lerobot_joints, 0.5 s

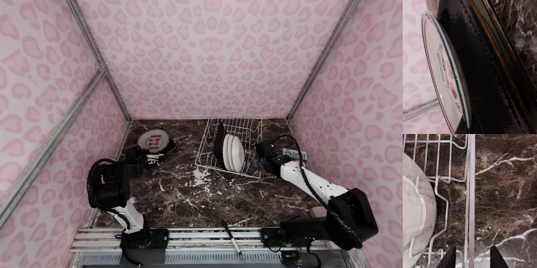R joints 21 77 48 -32 19 30, 315 -247 111, 52 -15 -84, -25 -97 1, 36. L joints 14 99 37 26 15 101, 421 361 60, 81 -6 -58, -58 5 -82, 5. Camera -115 55 876, 64 0 -77, -1 -100 -1
{"right_j1.pos": 20.5, "right_j2.pos": 76.9, "right_j3.pos": 47.6, "right_j4.pos": -32.1, "right_j5.pos": 19.1, "right_j6.pos": 29.7, "right_grip.pos": 38, "left_j1.pos": 13.5, "left_j2.pos": 98.9, "left_j3.pos": 36.8, "left_j4.pos": 26.5, "left_j5.pos": 14.5, "left_j6.pos": 101.2, "left_grip.pos": 5}

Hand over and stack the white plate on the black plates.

{"right_j1.pos": 20.3, "right_j2.pos": 76.7, "right_j3.pos": 47.8, "right_j4.pos": -31.6, "right_j5.pos": 19.1, "right_j6.pos": 29.5, "right_grip.pos": 38, "left_j1.pos": 12.9, "left_j2.pos": 99.2, "left_j3.pos": 34.6, "left_j4.pos": 29.1, "left_j5.pos": 13.3, "left_j6.pos": 101.1, "left_grip.pos": 20}
